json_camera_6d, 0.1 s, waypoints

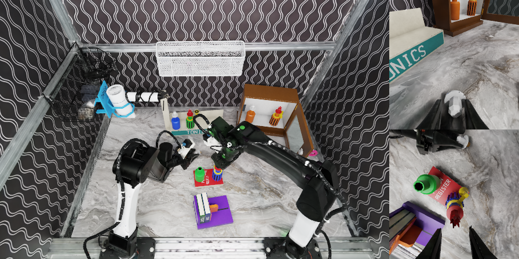R 106 133 818, -13 48 87, 74 -53 41, 36. L 1 118 1010, 80 -22 56, 55 65 -52, 31. Camera 888, -1 -62 -78
{"right": {"position": [0.106, 0.133, 0.818], "rotation": [-0.655, -0.697, 0.291, 0.744, -0.529, 0.408], "gripper": 0.036}, "left": {"position": [0.001, 0.118, 1.010], "rotation": [0.255, -0.726, -0.639, 0.547, 0.653, -0.524], "gripper": 0.031}}

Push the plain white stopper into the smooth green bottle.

{"right": {"position": [0.106, 0.121, 0.803], "rotation": [-0.650, -0.715, 0.258, 0.744, -0.529, 0.408], "gripper": 0.036}, "left": {"position": [0.001, 0.118, 1.010], "rotation": [0.251, -0.729, -0.637, 0.549, 0.649, -0.526], "gripper": 0.031}}
